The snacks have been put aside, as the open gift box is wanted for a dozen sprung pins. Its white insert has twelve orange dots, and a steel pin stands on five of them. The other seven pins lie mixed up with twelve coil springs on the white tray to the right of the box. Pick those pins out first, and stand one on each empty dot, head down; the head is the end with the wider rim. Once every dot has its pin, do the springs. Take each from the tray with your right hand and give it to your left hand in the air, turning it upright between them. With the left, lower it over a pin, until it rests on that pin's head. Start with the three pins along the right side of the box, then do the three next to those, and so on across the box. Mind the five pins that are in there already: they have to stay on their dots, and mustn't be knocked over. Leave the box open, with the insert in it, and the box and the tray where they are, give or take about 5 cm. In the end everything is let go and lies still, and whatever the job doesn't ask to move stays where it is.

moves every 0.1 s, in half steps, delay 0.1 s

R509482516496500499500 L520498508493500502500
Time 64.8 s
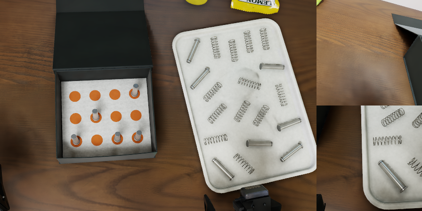C575 R553696259485560579599503517090 L437684269505535593597477504090

R516462530491500496500 L540494513483500504500
R526424553483494495500 L566486528468496509494
R528388576483488495500 L575460540465486512494
R533368592483484493500 L586446555464480514493
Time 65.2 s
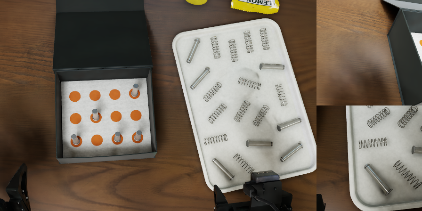C575 R559688265491571570599503510090 L453687271515556582598482495085

R532364599483480493500 L592442562464476514495
R537362598484482492494 L602444563463478511493
R542364602484484492494 L616444565465482508495
R544368601484486492495 L623446563464488503494
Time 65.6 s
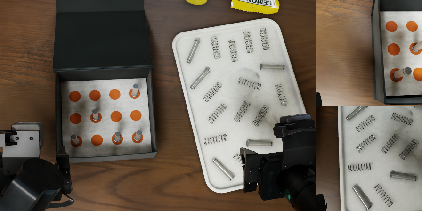C575 R566669281488583555599504516085 L470684278501580561600497503077

R547364600487488490500 L629448561466492500500
R544382590490490492500 L619456553470496495500
R541398581493492491500 L610466543472498494500
R533426558495494491500 L583474528481500495500
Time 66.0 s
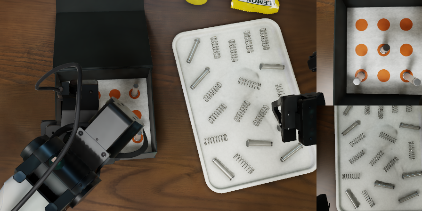C575 R572649295487589543598504520083 L487678286494591541600504506074

R527446545498496493500 L568478524488500493500
R521468523500498494500 L542482514494500493500
R515482512502500494500 L526486510498500493500
R511490504 L517490505
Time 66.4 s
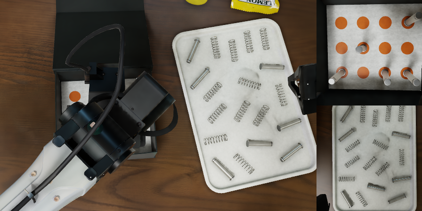C575 R575644301488590542598503522083 L494677289496594535600503505074

R509492504 L513490505
R507492503 L511490504
R507494503 L510490506
R507496503 L509492506
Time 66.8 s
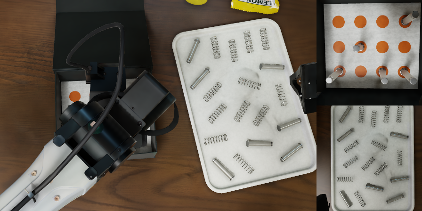C575 R575643301489590542598502522083 L495676289497594535600502505074

R506498502 L507496503
L504498500
hold
hold
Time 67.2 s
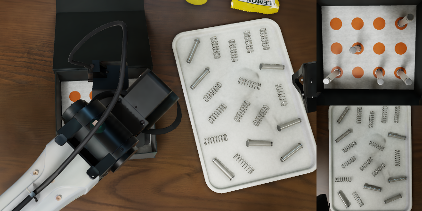C575 R576643301490590542598501522083 L496676289497593535600501505074

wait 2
R489516511497504501493
R478534524492510503493
R460570547484520507488
R440604560477528510491
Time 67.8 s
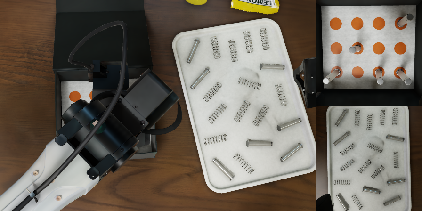C575 R574645305491590542598501519072 L496676289497593535600501505074

R431626567470536512487
R431628567470542512490
R433626568471546508486
R431624566472548506490
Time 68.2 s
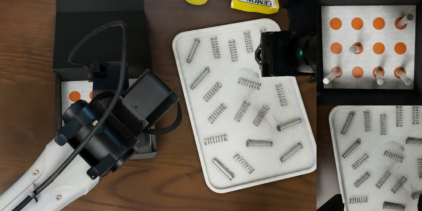C575 R563665318491595529600508504054 L496676289497593535600501505074

R432618570475550503486
R431608578480550503490
R433602579482550502487
R432604574481548499491
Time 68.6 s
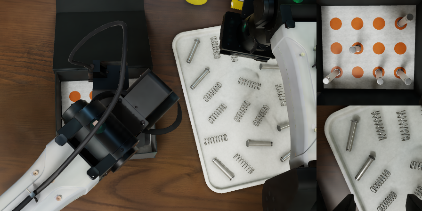C575 R551686331495598517598508482036 L496676289497593535600501505074

R443596557484540498492
R454590546490534498495
R473564526496524499500
R485544511499514497500
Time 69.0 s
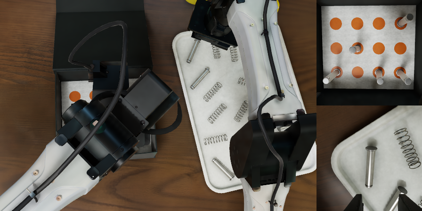C575 R545702338497600508594505466028 L496676289497593535600501505074

R490522505501508498500
R491518496
R490516494
R490516494
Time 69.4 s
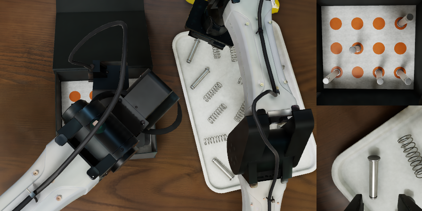C575 R545702340498599510593506463028 L496676289497593535600501505074

R490516494
R490516494
R490514494
R493510495
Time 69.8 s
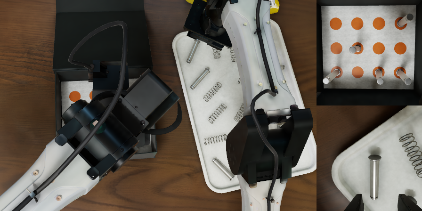C575 R544703339498600509593505463028 L496676289497593535600501505074

R497508497
R501506498
R503504499
hold
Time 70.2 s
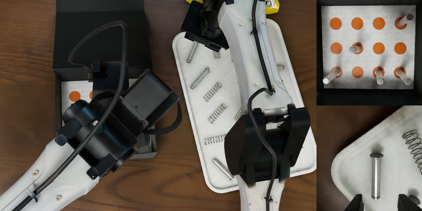C575 R543704339499600508593504463028 L496676289497593535600501505074

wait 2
R497522503498502499500
R495544507494504500500
R493560506492504499500
R493560506492502499500
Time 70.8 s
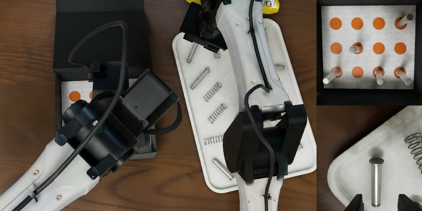C575 R543712339499600504592502461028 L496676289497593535600501505074

R493534508
R493512512
R494494515506500502500
R494496509
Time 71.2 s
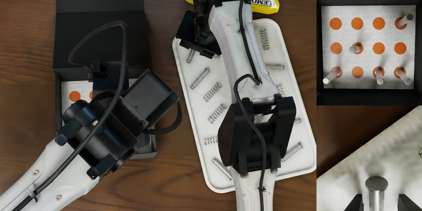C575 R543717339500600502592501461028 L496676289497593535600501505074

R495494507
R495496507
R496496505
R496496505
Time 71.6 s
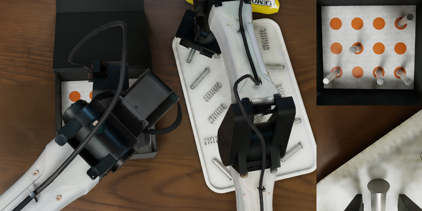C575 R543717340500600502592501461028 L496676289497593535600501505074

R497496503
R497496503
R497496503
R497496503
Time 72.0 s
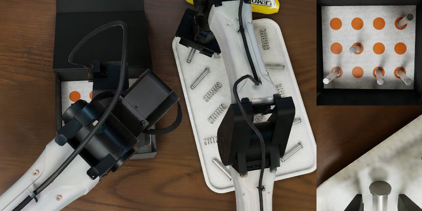C575 R543717340500600503592501461028 L496676289497593535600501505074

R497496501
R496496499
R496498499
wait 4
R501498498500500500473
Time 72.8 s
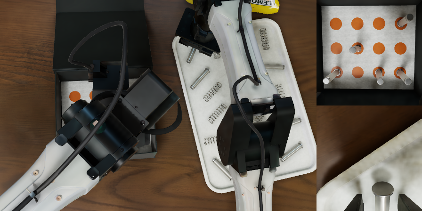C575 R543717341500600504592502461028 L496676289497593535600501505074

R501498498500500500473
R501498498500500500492
R501498498500500500492
R501498498500500500492
R501488498502500501492
R500480500
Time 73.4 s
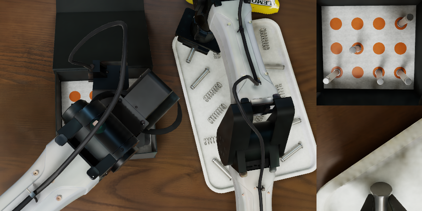C575 R543717340500600503592502461010 L496676289497593535600501505074

R501456498506500500491
R498430499510502502491
R486402469503522525491
R473378442498540549491
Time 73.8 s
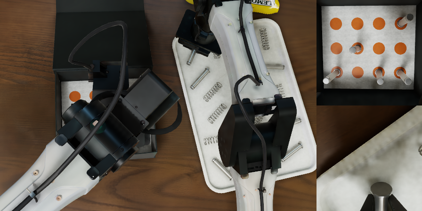C575 R542715337498600501591502459010 L496676289497593535600501505074

R462376416484562569492
R458386409472576582492
R454406403458580586492
R446416397445580590492
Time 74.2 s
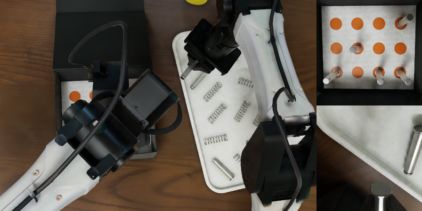C575 R537700319464593491568520429010 L496676289497593535600501505074

R439412399435574589492
R439404403432568587492
R434408423441554574492
R428418442453544561491
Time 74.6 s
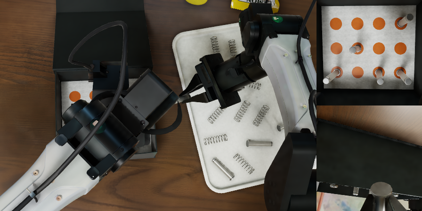C575 R529693299427565479532505405010 L496676289497593535600501505074

R436434473473528541491 L511494504491498484488
R445450491490518526491 L523486507483498466488
R462460504500510515491 L547474512465496435479
R478464502502506511491 L562466518453496413484
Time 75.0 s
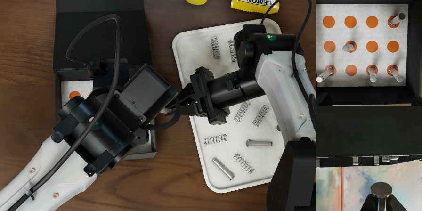C575 R521689295417551480521496402010 L498674290508595530599489507054

R491468505503506508491 L580464516452498415486
R495474507506504507491 L592468506456502425493
R495474507509502506491 L579488496468504449500
R497474507509502506491 L556504494481502467500
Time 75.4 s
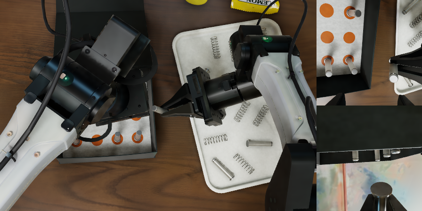C575 R520688295416550480520495402010 L509671294540591512590458515041

R498478506507502505491 L531504497488500480500
R499486504 L515502495492500488500
R499494504 L507506494492500493500
L506506496492500493500
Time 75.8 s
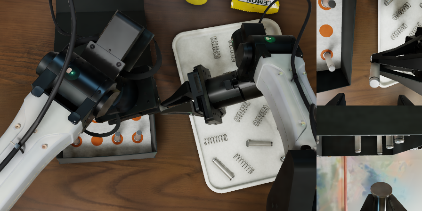C575 R519685296414549482519498402010 L512670295545589510587454516041

L506506496494500493500
L504506495494500493500
L501506496495500496500
L498508495
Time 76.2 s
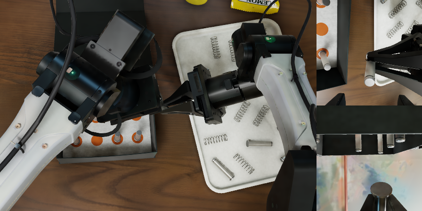C575 R519685296414549483519498402010 L513670294548587509586451516041

L496508499
L496506500
L497502503
hold
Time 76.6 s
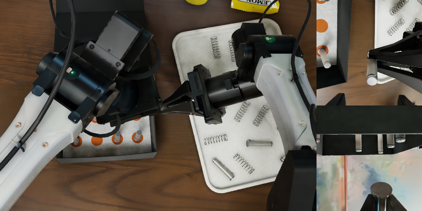C575 R519685296414549483519498402010 L513671294548587508586451517041

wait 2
L509518504
L520534508
L522544504
L520544499
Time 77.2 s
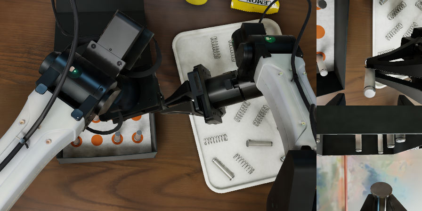C575 R519685296414549483519498402010 L514675296549587509585450517041

L513524494
L512510492
L510502491
L507502492
